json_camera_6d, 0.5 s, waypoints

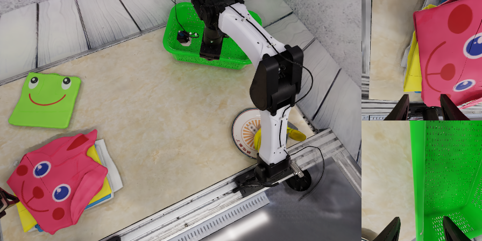R 107 -250 827, 6 14 99, 18 -98 12, 55. L -477 237 637, 14 27 95, 70 -71 10, 42. Camera 809, 0 -38 -93
{"right": {"position": [0.107, -0.250, 0.827], "rotation": [-0.982, -0.168, 0.082, 0.177, -0.976, 0.124], "gripper": 0.055}, "left": {"position": [-0.477, 0.237, 0.637], "rotation": [-0.698, -0.655, 0.290, 0.702, -0.705, 0.097], "gripper": 0.042}}

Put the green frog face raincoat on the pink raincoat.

{"right": {"position": [0.107, -0.250, 0.827], "rotation": [-0.982, -0.168, 0.082, 0.177, -0.976, 0.125], "gripper": 0.055}, "left": {"position": [-0.509, 0.068, 0.696], "rotation": [-0.951, -0.287, 0.114, 0.303, -0.940, 0.157], "gripper": 0.042}}
